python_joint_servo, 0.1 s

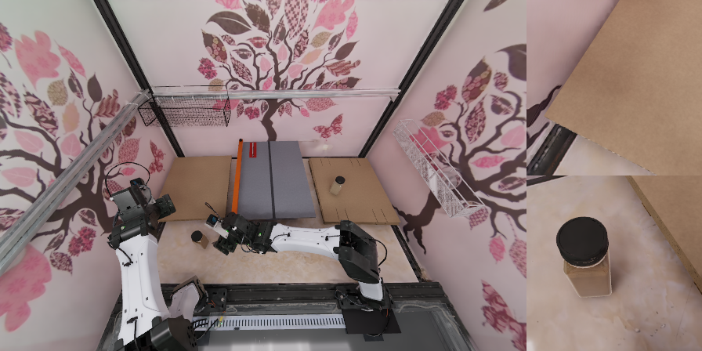R joints 70 118 88 -9 1 1, 199 234 138, 28 73 -63, 93 -36 0, 79. L joints 30 58 57 -40 2 1, 268 455 247, 67 35 -66, 46 -89 0, 75. Camera -58 63 800, 64 0 -77, -2 -100 -1
right.servo_j([1.230, 2.063, 1.538, -0.155, 0.017, 0.013])
right.gripper.move(0.079)
left.servo_j([0.529, 1.016, 0.993, -0.703, 0.028, 0.026])
left.gripper.move(0.075)

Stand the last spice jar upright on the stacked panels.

right.servo_j([1.260, 2.235, 1.789, -0.218, 0.006, 0.002])
